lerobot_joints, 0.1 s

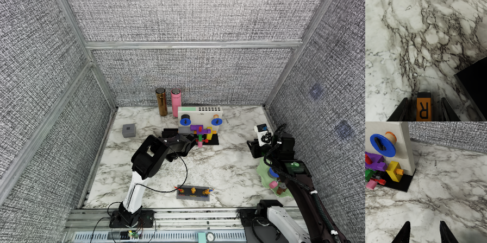R joints -1 49 43 -30 -13 -9, 291 -277 216, 79 20 -57, 24 -97 0, 36. L joints -39 125 79 -53 -44 -104, 350 177 14, 35 62 -70, 87 -49 1, 41. Camera -118 64 887, 63 0 -78, -1 -100 -1
{"right_j1.pos": -1.4, "right_j2.pos": 49.1, "right_j3.pos": 43.0, "right_j4.pos": -30.3, "right_j5.pos": -12.9, "right_j6.pos": -9.1, "right_grip.pos": 38, "left_j1.pos": -38.6, "left_j2.pos": 125.1, "left_j3.pos": 79.0, "left_j4.pos": -53.4, "left_j5.pos": -44.2, "left_j6.pos": -103.6, "left_grip.pos": 44}

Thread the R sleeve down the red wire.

{"right_j1.pos": -1.4, "right_j2.pos": 49.1, "right_j3.pos": 43.0, "right_j4.pos": -30.3, "right_j5.pos": -12.9, "right_j6.pos": -9.1, "right_grip.pos": 39, "left_j1.pos": -38.6, "left_j2.pos": 125.1, "left_j3.pos": 79.0, "left_j4.pos": -53.4, "left_j5.pos": -44.2, "left_j6.pos": -103.6, "left_grip.pos": 40}
